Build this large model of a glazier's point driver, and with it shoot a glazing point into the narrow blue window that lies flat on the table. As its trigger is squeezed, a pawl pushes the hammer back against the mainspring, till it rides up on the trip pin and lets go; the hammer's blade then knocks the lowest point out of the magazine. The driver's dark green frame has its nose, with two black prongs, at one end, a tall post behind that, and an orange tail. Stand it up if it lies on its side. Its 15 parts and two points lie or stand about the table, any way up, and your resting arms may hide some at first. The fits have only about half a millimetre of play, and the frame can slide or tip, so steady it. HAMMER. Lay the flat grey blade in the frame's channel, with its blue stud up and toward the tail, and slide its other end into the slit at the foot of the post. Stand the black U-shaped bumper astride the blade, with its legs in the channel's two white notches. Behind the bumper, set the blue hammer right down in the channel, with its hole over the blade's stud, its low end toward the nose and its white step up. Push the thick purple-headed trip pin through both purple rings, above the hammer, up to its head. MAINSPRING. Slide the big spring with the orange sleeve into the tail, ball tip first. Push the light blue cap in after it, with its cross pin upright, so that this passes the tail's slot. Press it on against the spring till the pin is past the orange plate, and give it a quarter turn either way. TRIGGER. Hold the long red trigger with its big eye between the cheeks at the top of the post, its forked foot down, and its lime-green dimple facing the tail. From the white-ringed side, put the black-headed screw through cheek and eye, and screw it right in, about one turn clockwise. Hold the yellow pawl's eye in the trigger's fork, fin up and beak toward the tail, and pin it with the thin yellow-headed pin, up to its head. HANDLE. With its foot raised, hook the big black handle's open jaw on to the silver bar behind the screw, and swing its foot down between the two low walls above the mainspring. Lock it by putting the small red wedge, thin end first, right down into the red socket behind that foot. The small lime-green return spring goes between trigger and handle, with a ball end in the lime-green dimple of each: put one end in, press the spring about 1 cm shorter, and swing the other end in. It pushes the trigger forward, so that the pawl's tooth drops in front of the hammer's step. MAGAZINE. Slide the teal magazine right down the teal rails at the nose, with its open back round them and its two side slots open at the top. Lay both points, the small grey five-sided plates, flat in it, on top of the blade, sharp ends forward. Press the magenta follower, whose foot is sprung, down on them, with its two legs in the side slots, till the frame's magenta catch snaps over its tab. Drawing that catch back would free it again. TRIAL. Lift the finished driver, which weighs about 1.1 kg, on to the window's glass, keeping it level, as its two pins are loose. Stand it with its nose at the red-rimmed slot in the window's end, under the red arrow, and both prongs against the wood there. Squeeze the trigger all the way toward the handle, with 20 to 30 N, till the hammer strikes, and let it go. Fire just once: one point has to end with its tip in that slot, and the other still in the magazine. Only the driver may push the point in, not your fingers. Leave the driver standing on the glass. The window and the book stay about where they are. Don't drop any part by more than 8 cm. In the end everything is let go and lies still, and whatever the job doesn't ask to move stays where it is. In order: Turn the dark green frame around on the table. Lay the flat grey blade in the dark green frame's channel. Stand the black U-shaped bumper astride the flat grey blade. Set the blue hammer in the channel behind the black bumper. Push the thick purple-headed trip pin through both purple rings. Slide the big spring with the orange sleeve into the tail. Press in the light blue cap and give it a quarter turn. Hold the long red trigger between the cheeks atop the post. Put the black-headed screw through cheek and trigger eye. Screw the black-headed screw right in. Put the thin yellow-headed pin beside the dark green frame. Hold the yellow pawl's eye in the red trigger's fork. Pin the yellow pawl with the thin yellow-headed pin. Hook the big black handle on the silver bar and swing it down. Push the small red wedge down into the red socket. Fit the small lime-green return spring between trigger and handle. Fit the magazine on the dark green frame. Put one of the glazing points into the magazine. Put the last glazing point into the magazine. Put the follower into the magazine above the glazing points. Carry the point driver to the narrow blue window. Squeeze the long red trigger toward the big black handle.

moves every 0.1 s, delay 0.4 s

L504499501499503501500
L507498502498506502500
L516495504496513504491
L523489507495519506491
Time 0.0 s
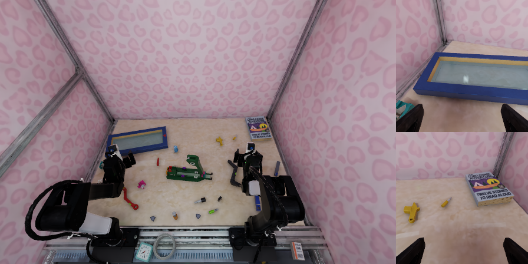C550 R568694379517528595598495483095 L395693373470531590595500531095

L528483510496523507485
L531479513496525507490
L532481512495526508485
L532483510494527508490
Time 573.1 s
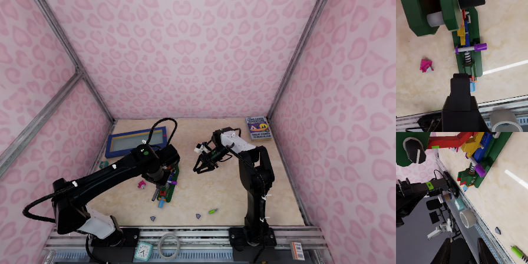C550 R498683341425549456550586511032 L458678327492598515594513470022

L506506506498494493490
L506506506498495493490
L506506506498495493490
L505506505498496495490
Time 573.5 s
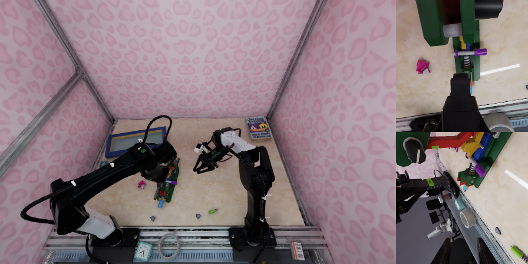C550 R498683341425549456550586511032 L457679330496599515597508476022

L505506503498497496490
L506505502498498496490
L506505502499498497490
L506505502499498497490
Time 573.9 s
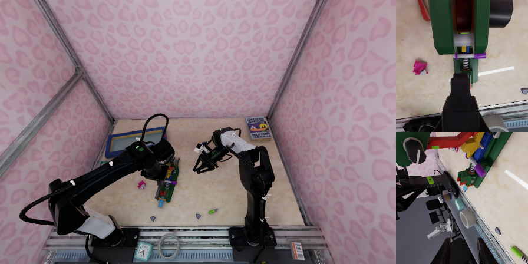C550 R498683341425549456550586511032 L457679331499599514598504480022

L505505502499498497490
L505505502499499498490
L503504501
L502503501
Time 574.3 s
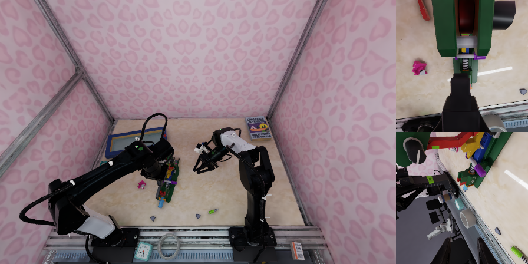C550 R498683341425549456550586511032 L457679331500599514598503480022

L501503500
L500503500
L500502500
L500502500
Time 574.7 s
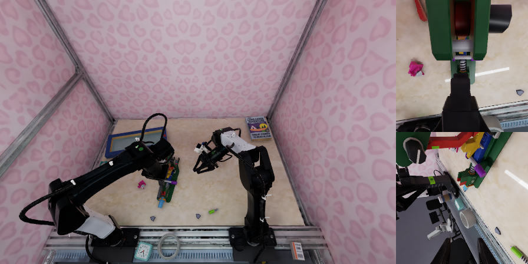C550 R498683341425549456550586511032 L458680332502599513598501481022

hold
hold
hold
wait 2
L501501503502500499490
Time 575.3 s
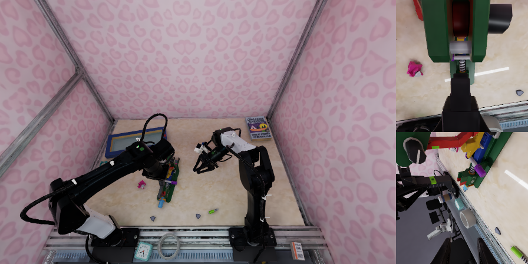C550 R498683341425549456550586511032 L459680332502599513598501481022

L502502505504500499490
L503503507506500498490
L503501507506500498490
L502497506505500499490
L502494505505500499490
L501494503504500499490
L500494503504500499490
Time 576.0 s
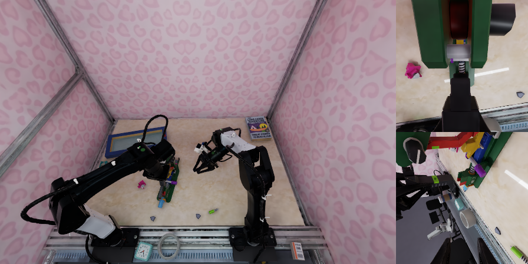C550 R498683341425549456550586511032 L459683332502599514598501481022

L500494503504500499490
L500495502503500499490
L500495501
L499497501
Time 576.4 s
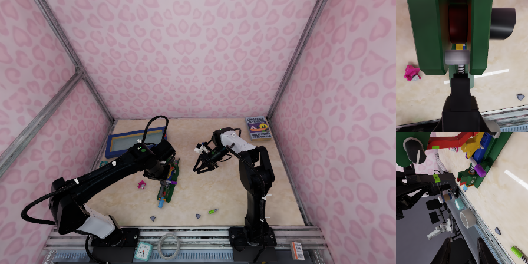C550 R498683341425549456550586511032 L459683333502599515598500481022

hold
hold
hold
hold
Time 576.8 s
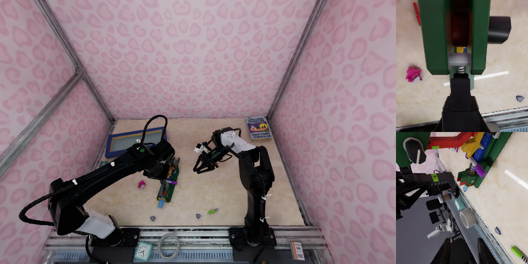C550 R498683341425549456550586511032 L459681334503598517598500482022

L500500501
L499501503
L500501504501500500490
L500502505
L500502506
L499503506
L499503505
L499503504
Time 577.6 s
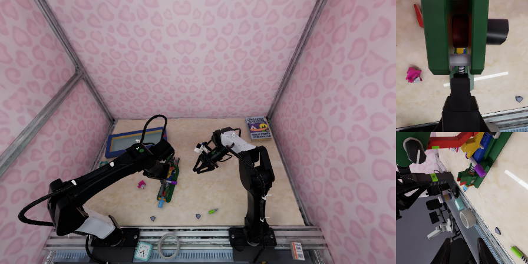C550 R498683341425549456550586511032 L460681334504598518598500482022

L499503503
L499503503
L499503503
L500503502
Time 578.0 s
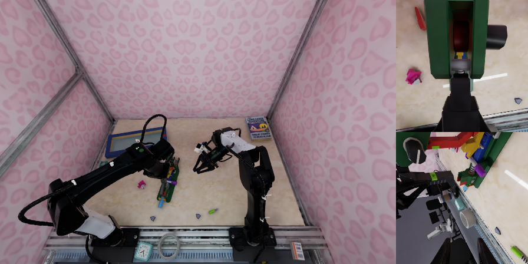C550 R498683341425549456550586511032 L460681335504598519598499482022

L500503502
L500503501
hold
hold
hold
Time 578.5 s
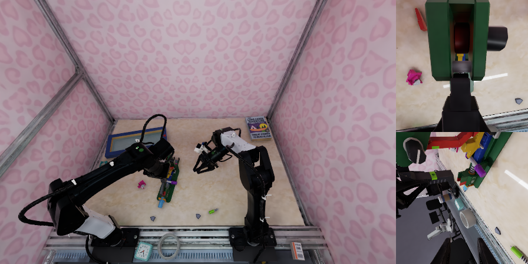C550 R498683341425549456550586511032 L459681335504598519598500482022

L500500502501500501490
L501501504
L501501505
L502501506
L502499507502500499490
L503500509
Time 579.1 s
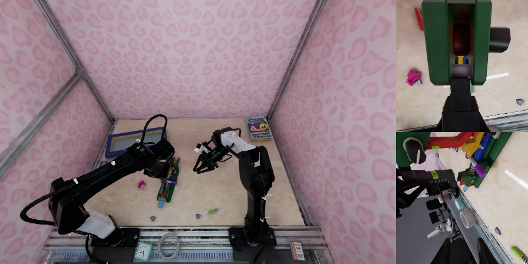C550 R498683341425549456550586511032 L459682336503598519598501482022

L503500509
L503500508
L502500506
L502500506
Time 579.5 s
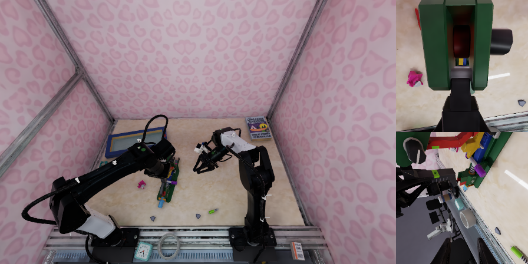C550 R498683341425549456550586511032 L459683336502598519598501481022

L502500506
L502500506
L502500505
L502500504
L502500503
hold
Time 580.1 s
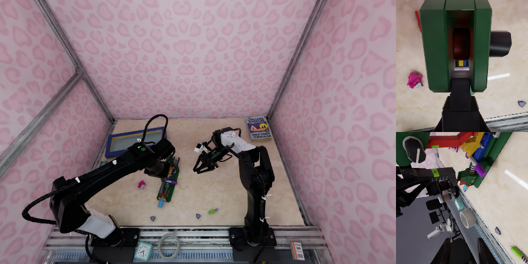C550 R498683341425549456550586511032 L460683337503598519598501481022

hold
L500500497
L500500497
L500500497
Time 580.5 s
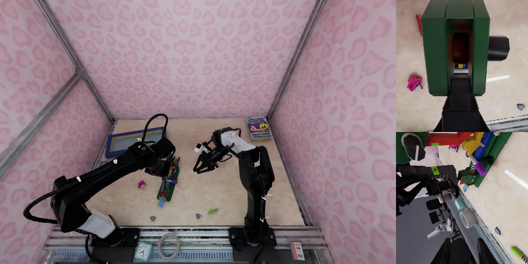C550 R498683341425549456550586511032 L460683339503598521598501482022

L500500497
L500500497
L500500497
L500500497
L501501498502501499490
L502502499504501498490
L501502500504501499490
L500501500503501499490
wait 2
L501502501505500499490
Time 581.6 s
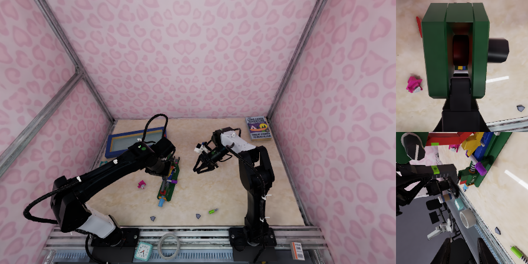C550 R498683341425549456550586511032 L460683339504597522598500482022

L501503503508500498490
L501502503507500498490
L502501502504500499490
hold
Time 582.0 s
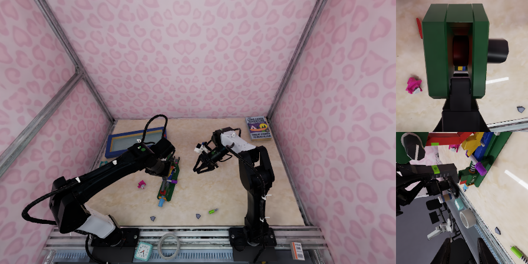C550 R498683341425549456550586511032 L460683339504597524598500482022

hold
hold
L502501501
L502502502502500499490
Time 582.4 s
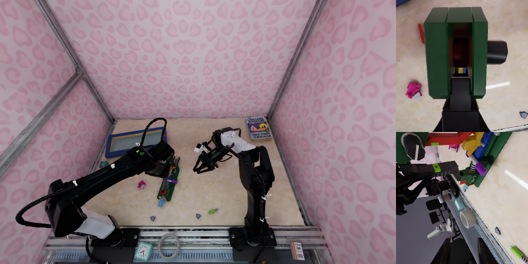C550 R498683341425549456550586511032 L460684340505596529598500481022

L502503503503500499490
L502504503503500499490
L502504503
L502503503
L501503502
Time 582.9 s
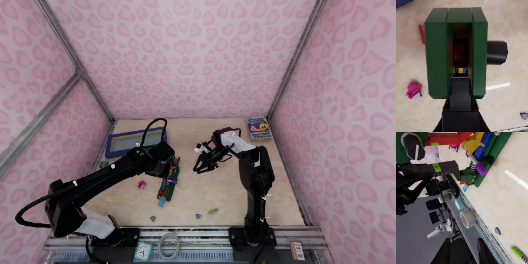C550 R498683341425549456550586511032 L460684340505595531598501481022

L501503501
L501503501
L501503501
L501503501
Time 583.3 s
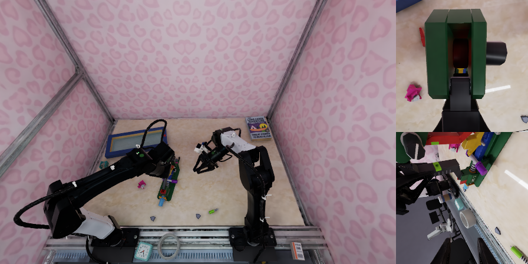C550 R498683341425549456550586511032 L460684340506594533598501481022

L501503501
L501503501
L501503501
L501503500
L501502500
L501502500
L501503501500500500514
L501503501500500500512
L501503501500500500510
hold
L498496498
L498496498
L498496498
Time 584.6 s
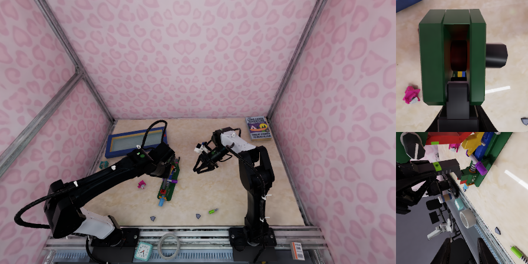C550 R498683341425549456550586511032 L461686341506594533598500481033

L498497498
L498497498
L499496499
L500496500
L501496500
L501497501
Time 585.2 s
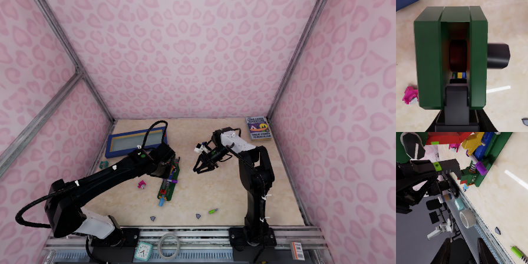C550 R498683341425549456550586511032 L461686341505594532598501481033

L500498500
hold
hold
hold
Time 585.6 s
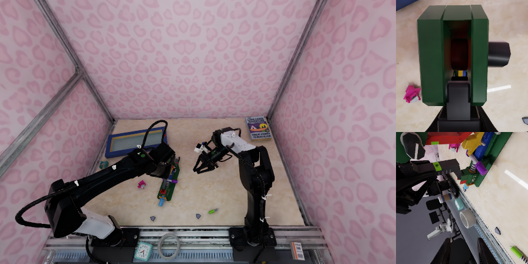C550 R498683341425549456550586511032 L461686341505595532598501481033

hold
hold
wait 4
L500496499
L500493498
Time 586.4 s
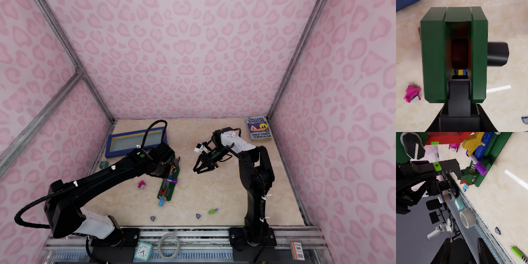C550 R498683341425549456550586511032 L461685341506594533598501481033

L499485495
L498480491
L497482489500501499500
L495487488499501499500
L493497489499502498500
L493503490498503497500
L494508490498504496500
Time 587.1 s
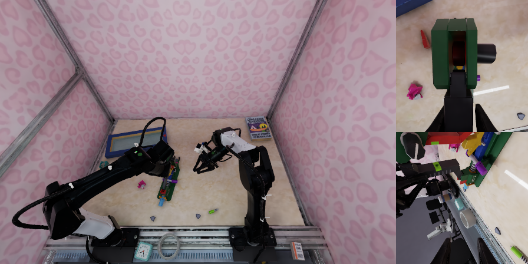C550 R498683341425549456550586511032 L461679340508594534598499480033

L495513489498506496500
L495513492499505496500
L495512494500505495500
L485510496503503499500
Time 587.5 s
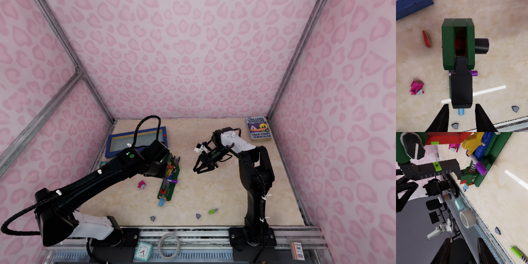C550 R498683341425549456550586511032 L459676336512593535598495479033

L474510496505502503500
L464510496507500507500
L457510498508498511500
L460511501508498512500
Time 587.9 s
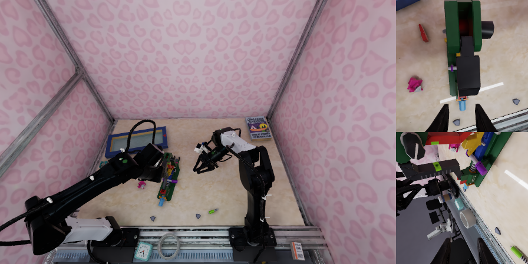C550 R498683341425549456550586511032 L456677333516592534597492476033

L466520512507497510500
L471530522507496509500
L481527522505497507500
L493526529506498503500
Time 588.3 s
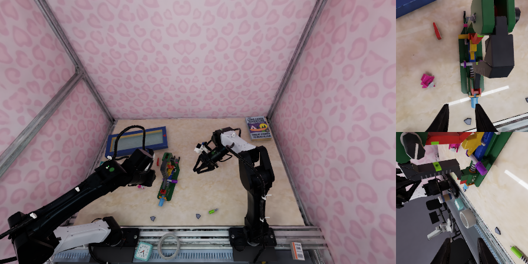C550 R498683341425549456550586511032 L445678331512590542597498477033

L502526536507498500500
L504533541506497498500
L505536542506497498500
L507533544508497496500
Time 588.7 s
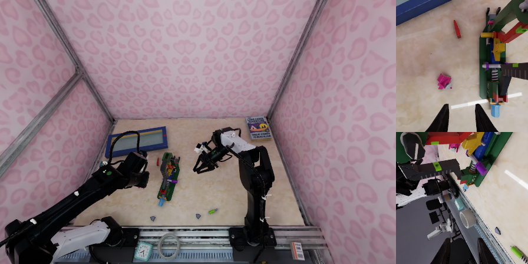C550 R498683341425549456550586511032 L438684335505589546598504482033

L509532544508498495500
L508530542508497495500
L508526537507497495500
L507522531507497496500
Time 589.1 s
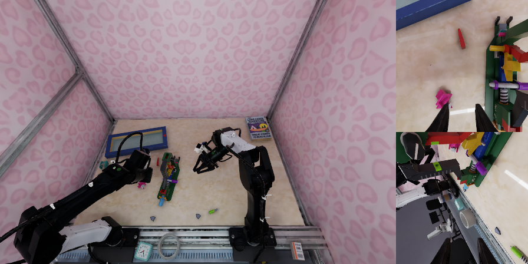C550 R498683341425549456550586511032 L438694345502588548599504487033

L505519526506497497500
L503518521504497497500
L500516515503497498500
L499514512503497499500
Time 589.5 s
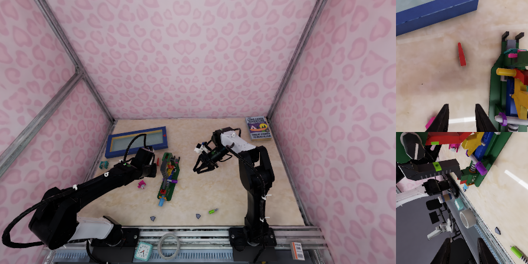C550 R498683341425549456550586511032 L440702356503585552600502491033

L499513511502497499500
L498515510502496500500
L497516510501496500500
L497514510502495500500
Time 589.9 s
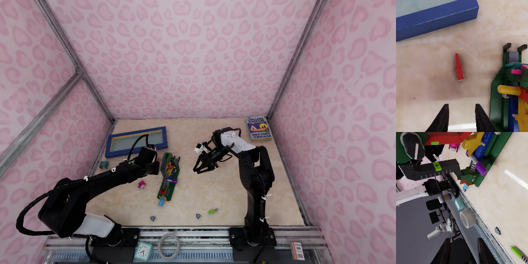C550 R498683341425549456550586511032 L441705360504583555600500492033

L497512510502496500500
L496509509502496500500
L496507507502497500500
L496506506502497500500
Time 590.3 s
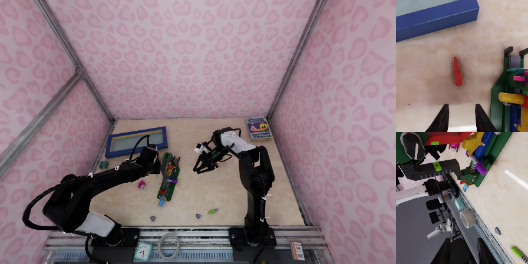C550 R498683341425549456550586511032 L442708362503583555600500494033

L496506506502497501500
L495506505501497501500
L495507505
L496506503
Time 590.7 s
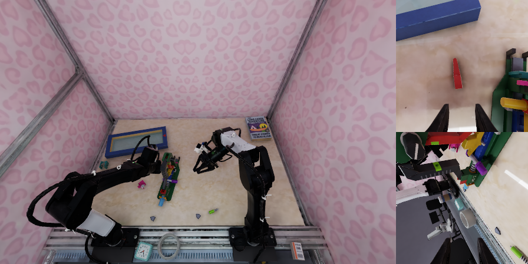C550 R498683341425549456550586511032 L442708363503583555600500495033

L497503502
L499502500
L499502499
L498503498
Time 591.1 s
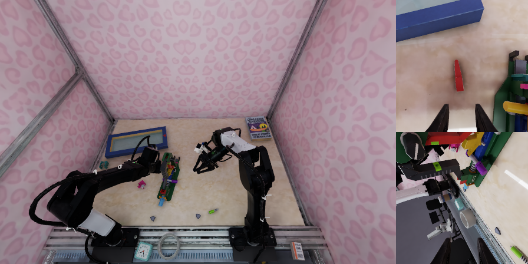C550 R498683341425549456550586511032 L441709364502583556600500496033

L499503497
L499503497
L499502498
L500502498
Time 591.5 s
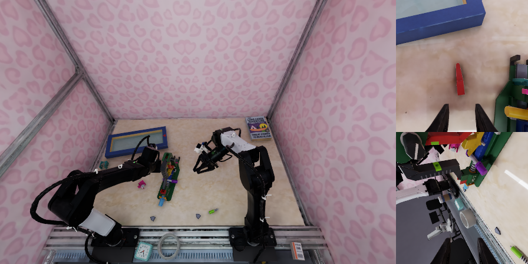C550 R498683341425549456550586511032 L441709365501582557600500498033

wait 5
L500506503
L500512506499501500500
L500510507
L501508509
L504505510502503498500
